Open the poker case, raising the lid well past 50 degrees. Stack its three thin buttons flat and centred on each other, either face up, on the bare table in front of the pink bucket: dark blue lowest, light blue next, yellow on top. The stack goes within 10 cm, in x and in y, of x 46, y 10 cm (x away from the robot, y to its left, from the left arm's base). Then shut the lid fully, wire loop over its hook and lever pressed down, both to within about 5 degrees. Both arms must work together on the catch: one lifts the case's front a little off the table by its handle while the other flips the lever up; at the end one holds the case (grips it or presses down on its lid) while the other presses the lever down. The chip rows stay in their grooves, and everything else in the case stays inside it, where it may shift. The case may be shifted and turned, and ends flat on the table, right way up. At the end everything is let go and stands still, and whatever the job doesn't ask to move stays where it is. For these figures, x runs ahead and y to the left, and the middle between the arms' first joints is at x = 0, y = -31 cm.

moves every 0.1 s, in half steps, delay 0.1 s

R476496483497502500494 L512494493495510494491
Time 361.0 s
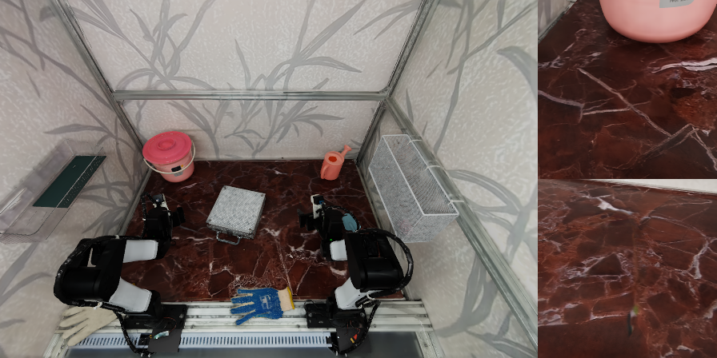C550 R540705380471535589595501530095 L389706379467542584594509532094

R451492465494502499494 L523490484491520489491
R447490460494504499500 L526486481491524486500
R445488457493506501494 L531482478490528485492
R452496457489512499494 L537494473485532484492
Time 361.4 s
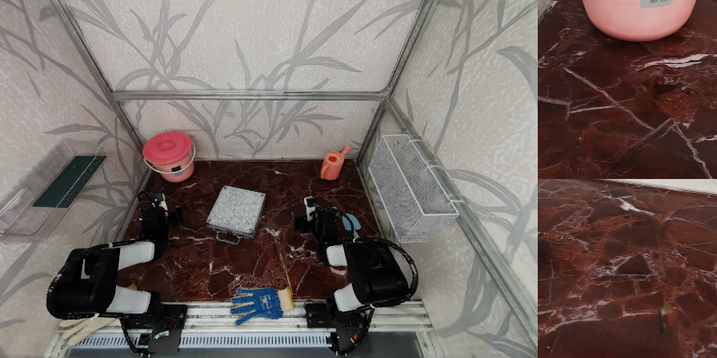C550 R532703376470536588595500532089 L391703377475545586597505525084

R459504459487512500500 L535502474483530485495
R459504456487514500494 L540498473482532484491
R459506453486516499494 L541494474483534483491
R462506456487514497500 L538486480487532484500
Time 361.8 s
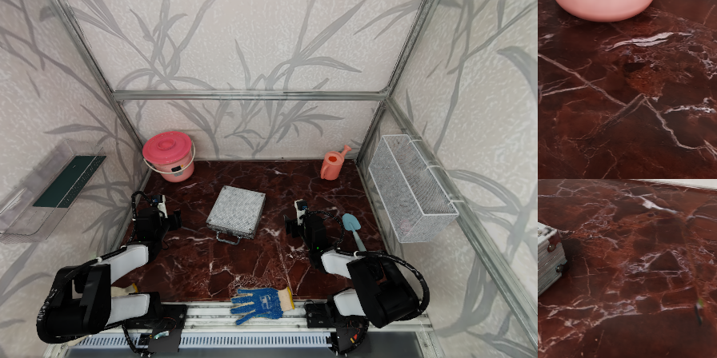C550 R522701369471538587595501532081 L395703373490553584599498512072

R463500458489516499495 L540476483489534483492
R462498459489518499495 L543476480489536483492
R462490466492516499500 L540476483490532485500
R458480470493518501494 L542478479489534483492
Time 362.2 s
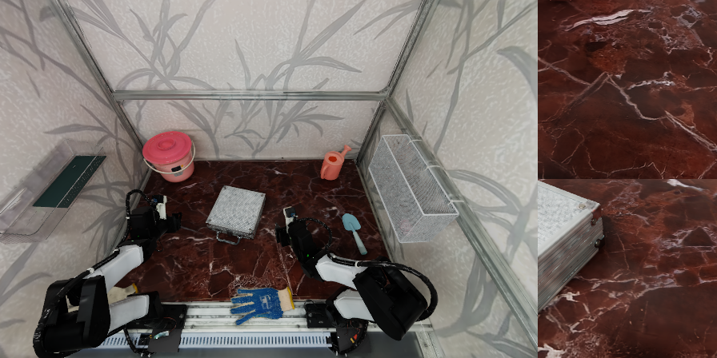C550 R512702361472544585595500531075 L400702370507558581600490499062

R456478468494520499494 L544480477488536482492
R458482470494516499500 L538480480490532485500
R458486467494518499494 L542478479492534484492
R458494467490520498494 L545480476492536481493
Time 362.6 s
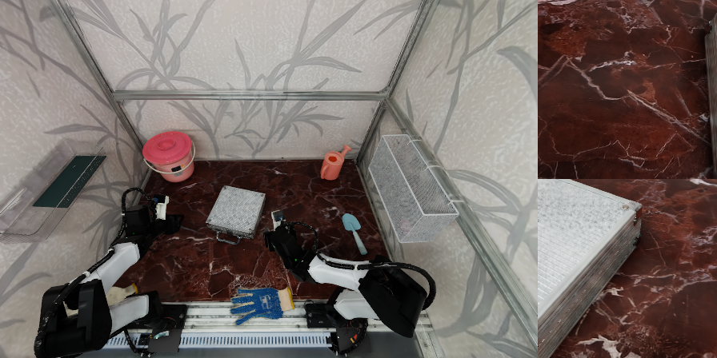C550 R502699355474546585596501529069 L405701367522563575597482486053

R459496469492516496500 L540478480493532482500
R456494468493516498494 L540482480493534482493
R457496466492518496494 L545490476490536482493
R459496469492516496500 L538492480490532482500
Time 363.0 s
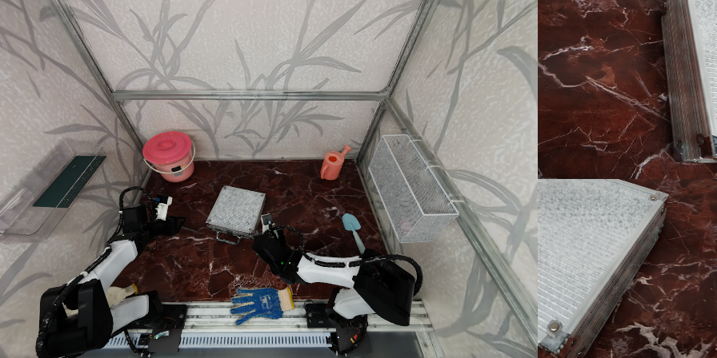C550 R493699349478550584597501525061 L410700364537564567593473474043

R455494470493516498495 L541498477490534482495
R455496467493518495495 L544500477491536479495
R460500470493514495500 L539498481492532481500
R455500470493514495495 L540504480492534481495
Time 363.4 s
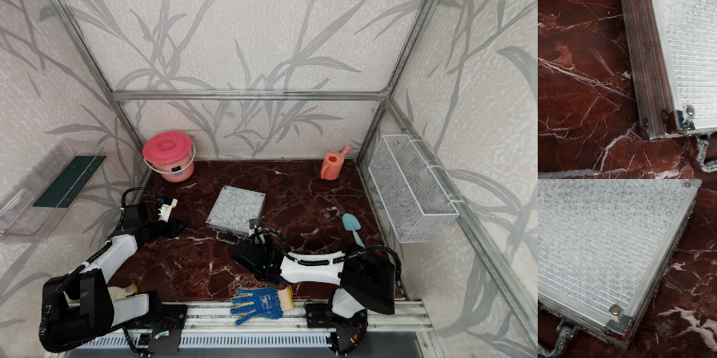C550 R482698344480553582597501523055 L416703361551565556586464463037

R454504473493516495495 L542508479492536478495
R456502474495514494500 L537506483494532479500
R451504475495514494495 L539510481494532479500
R460506479494514492495 L537506483496532480500
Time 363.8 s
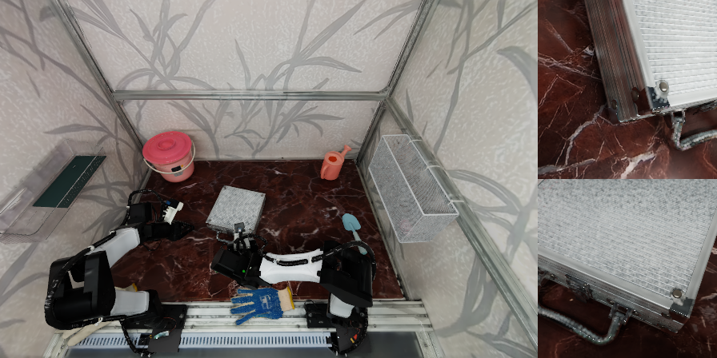C550 R471699339483557580598502519050 L420707358564564544577454455033

R458506480495512491500 L537506485496532480500
R477504485498510491500 L530498489499524483500
R487504487498510491495 L527494489499520483493
R488502489499508493495 L527492489500518484493
